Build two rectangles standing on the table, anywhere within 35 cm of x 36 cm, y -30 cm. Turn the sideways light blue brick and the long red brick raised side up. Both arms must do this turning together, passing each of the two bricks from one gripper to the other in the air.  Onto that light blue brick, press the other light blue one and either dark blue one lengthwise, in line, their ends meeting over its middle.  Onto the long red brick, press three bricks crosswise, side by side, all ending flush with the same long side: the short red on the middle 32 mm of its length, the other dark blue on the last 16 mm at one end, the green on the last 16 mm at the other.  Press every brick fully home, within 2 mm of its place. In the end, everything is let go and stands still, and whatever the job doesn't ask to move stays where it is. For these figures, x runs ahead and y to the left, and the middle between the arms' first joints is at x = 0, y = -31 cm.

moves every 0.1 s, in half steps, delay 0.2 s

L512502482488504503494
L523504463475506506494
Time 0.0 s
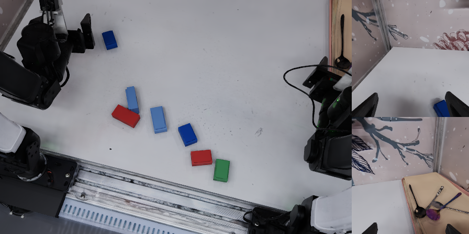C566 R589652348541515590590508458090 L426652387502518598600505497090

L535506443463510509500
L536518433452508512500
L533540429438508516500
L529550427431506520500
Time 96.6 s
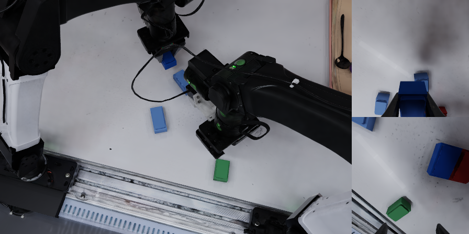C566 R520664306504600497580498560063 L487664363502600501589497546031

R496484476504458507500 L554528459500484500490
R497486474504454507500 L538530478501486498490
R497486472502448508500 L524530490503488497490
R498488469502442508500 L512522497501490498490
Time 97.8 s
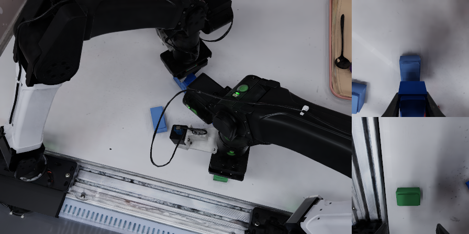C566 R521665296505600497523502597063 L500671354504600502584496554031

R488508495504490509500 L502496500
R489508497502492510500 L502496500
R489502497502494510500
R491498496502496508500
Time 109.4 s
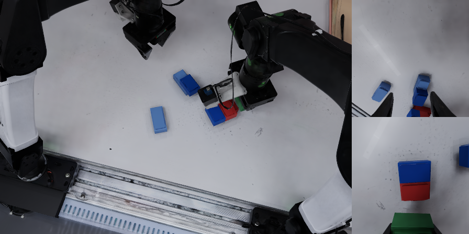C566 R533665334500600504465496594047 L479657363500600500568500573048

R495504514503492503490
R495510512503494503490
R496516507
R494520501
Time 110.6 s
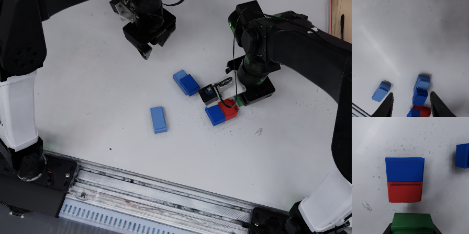C566 R533668338499600508459492591047 L479657363500600500568500573048

R500504498
hold
hold
hold
hold
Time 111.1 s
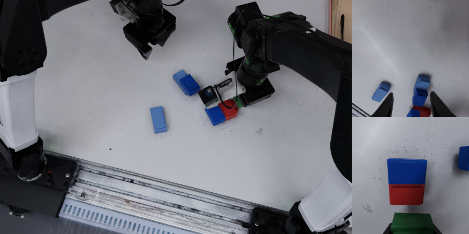C566 R532669338498600507458493591047 L479657363500600500568500573048

R500506498496500499490
R501512498
R501516496494500500490
R501514496494500500490
R501516496494500500490
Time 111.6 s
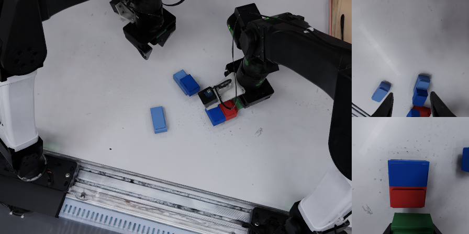C566 R532671337499600505458495591047 L479657363500600500568500573048

R501516498494500500490
R501510498
hold
hold
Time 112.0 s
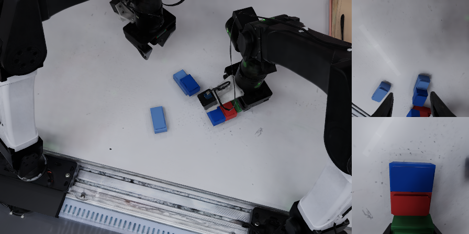C566 R532673336499600502458498591047 L479657363500600500568500573048

R502498501
R502498501
R502498501
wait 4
R496500499
R491502496500500498490
R491502496
R495502497
R495502497
R495502497
R495502497
R495502497
R497502497
hold
hold
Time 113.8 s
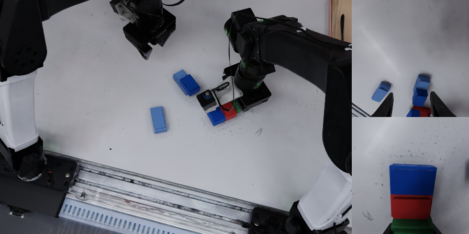C566 R532674336499600501458499591047 L479657363500600500568500573048

hold
R501508498498500499490
R503514495495500497490
R503514495
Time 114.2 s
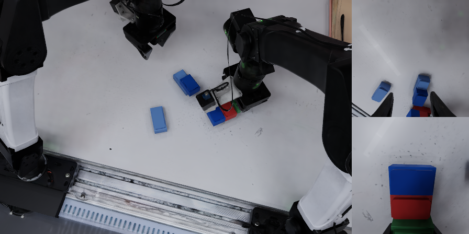C566 R532674336499600501458499591047 L479657363500600500568500573048

R503514495496500499490
R501514496496500499490
R502516493493500498490
R502522493491500498490
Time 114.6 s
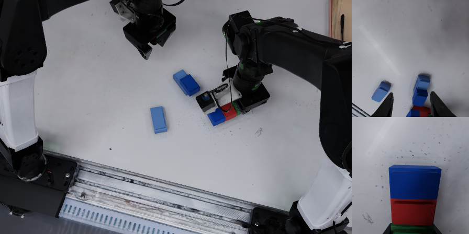C566 R532675335500600499458501591047 L479657363500600500568500573048

R502520493491500498490
R502514493493500498490
R502514493494500500490
R502514493494500500490
R502514493494500500490
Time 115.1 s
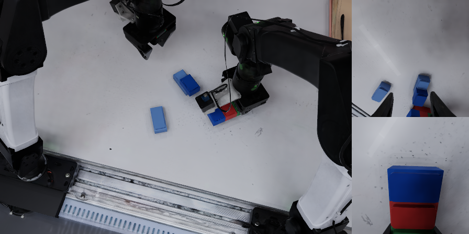C566 R532676335500600498458502591047 L479657363500600500568500573048

R502514493
R502514493
R502514493
R502514493
R502514493
R502514493
R502514493
R502514493
R501506498498500499490 L501502496500516500500
R500498500500500500490 L501502489500532500500
R500498500500500500518 L500502484500546500500
R500498500500500500518 L500504477500554500500
R500470500500500500513 L497504474500558500500
R500440502 L497500474500560500500
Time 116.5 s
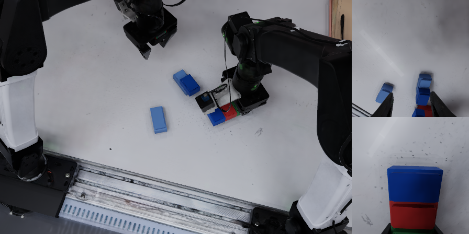C566 R532677335501600497458503591056 L480658363500600500577500563048

R517416502502506501500 L498492478501556498500
R533400502504512501500 L499488480503554495500
R540406496504514501500 L497486482503546495500
R564420492504524501500 L497484482503542495500
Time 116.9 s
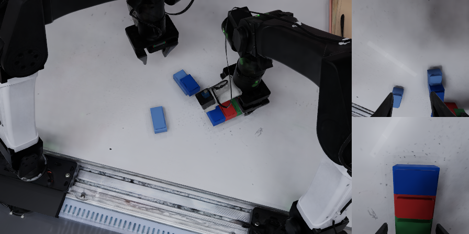C566 R532672335501600495459505591063 L480660360498600498591503540048

R577440486504528501500 L499484482503542495500
R581450485504530501500 L499486482503540497500
R584456482504530501500 L499486480503542497500
R583460479504530499500 L497488480503542497500
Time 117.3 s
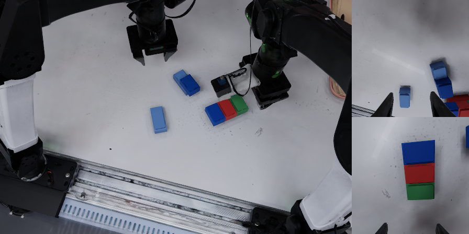C566 R542663335501600496471504596063 L480660358498600498598502521048

R579464478502528500500 L496488483503540497500
R581464479504530499500 L497486482503546495500
R583462479504530499500 L497486482503550495500
R560468485504522499500 L498486484505540495500
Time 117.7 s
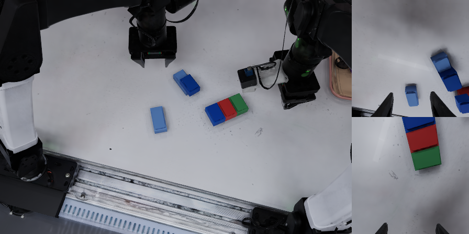C566 R555659333500600496487504599063 L480661355498600498600502502048

R542470487504514499500 L497486482503542495500
R529472493506508500500 L499488480503548495500
R520472497508506500500 L498488478503554495500
R515472500508504500500 L500490475503558495500
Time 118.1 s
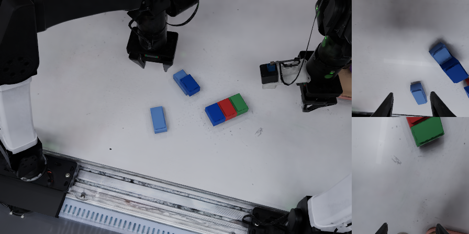C566 R564657331500600494500506600063 L480661353498600498598502482048

R506474500508500500500 L500488477503560495500
R504474501508500500500 L501488479505560495500
R505474503510500499500 L500488477503560495500
R505474503510500499500 L498488478503560495500
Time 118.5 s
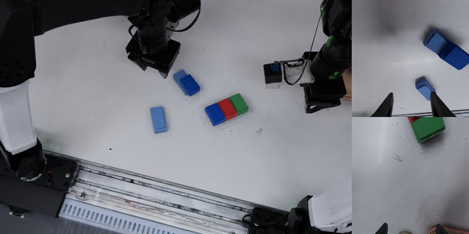C566 R566657330500600494502506600063 L481661350498600498590501456048

R505478503508500500500 L499488480503560495500
R503486503 L499490480503560495500
R501494504 L498490478505560495500
L500490477505562495500
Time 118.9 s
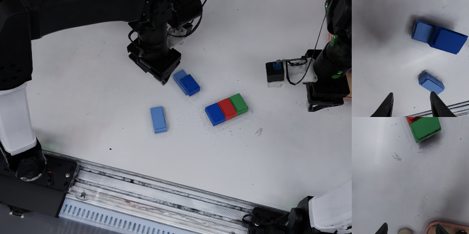C566 R566654330500600497503503600063 L481661347497600497574500433048

L501488479505562495500
L501488481505560495500
L499490482503560495500
L497490480503560495500
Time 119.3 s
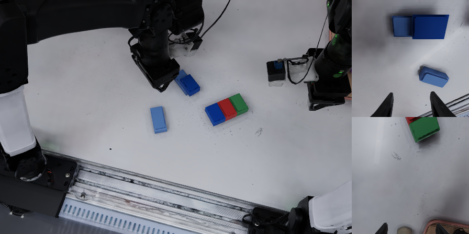C566 R567654330500600498502502600063 L481662344497600498555499417048

L497490482503560495500
L499490480503560495500
L499490480505562495500
L501490479504562493500
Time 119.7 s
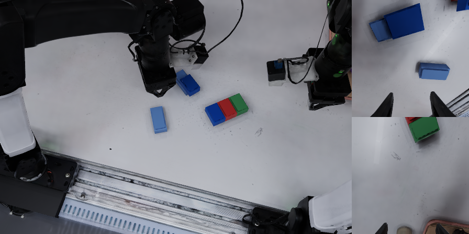C566 R567653330500600498502502600063 L482662341497600497527498404048

L499490480503562495500
L499490482502560493500
L499492482503560495500
L498492478503560495500
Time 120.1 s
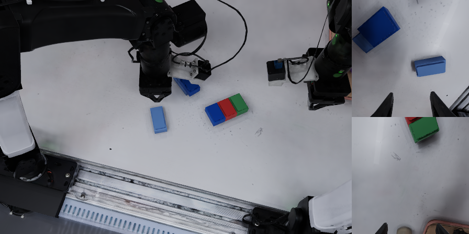C566 R566653330500600498502502600063 L482662338497600498498498400048

L500490477503560495500
L498490478502560493500
L499490480502560493500
L499492480502560493500
